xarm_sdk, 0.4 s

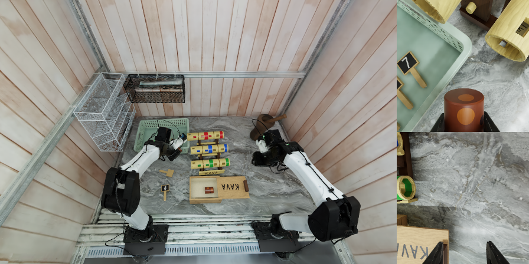R 282 -247 164, 30 14 -94, 2 -99 -14, 44. L 385 179 117, 42 -30 -85, -75 -64 -15, 34. Camera -118 62 904, 63 -1 -77, -2 -100 0
right.set_servo_cartesian([282.2, -247.3, 163.9, -171.3, -17.4, -1.4])
right.set_gripper_position(398)
left.set_servo_cartesian([384.7, 179.3, 116.6, -170.3, -29.9, -54.4])
left.set_gripper_position(314)

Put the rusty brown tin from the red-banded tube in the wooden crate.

right.set_servo_cartesian([214.6, -212.3, 134.8, -178.1, -3.8, -0.7])
right.set_gripper_position(401)
left.set_servo_cartesian([354.3, 173.7, 120.5, -171.3, -30.8, -36.6])
left.set_gripper_position(208)
